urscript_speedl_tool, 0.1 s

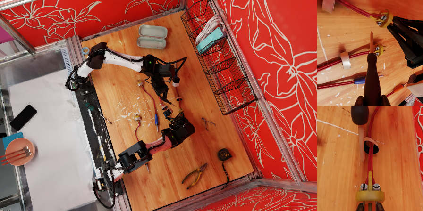R 134 1344 307, 17 55 82, 68 -67 30, 14. L 34 1279 386, 28 77 -58, 33 -64 -69, 18. Camera 1400, 1 97 26, 100 -1 0

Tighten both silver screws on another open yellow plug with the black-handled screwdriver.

speedl(in_tool([0.000, 0.000, 0.000, 0.00, 0.00, 0.00]), a=5) # right
rq_move(236) # right
speedl(in_tool([0.015, -0.010, 0.023, -0.69, 0.00, -1.09]), a=5) # left
rq_move(240) # left
